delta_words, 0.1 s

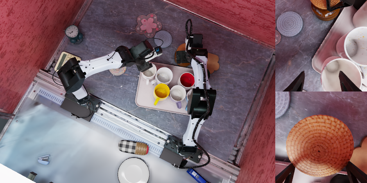R 274 1232 434, -1 96 27, 100 -1 5, 94. L 55 1165 391, 46 87 20, 37 1 -93, 62. Camera 1299, 0 98 19, 100 0 0

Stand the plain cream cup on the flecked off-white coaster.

R left 4 down 25 near 4 tipnear 3 ccw 1 close 3 L left 3 down 33 near 2 tipnear 3 tipleft 4 close 13
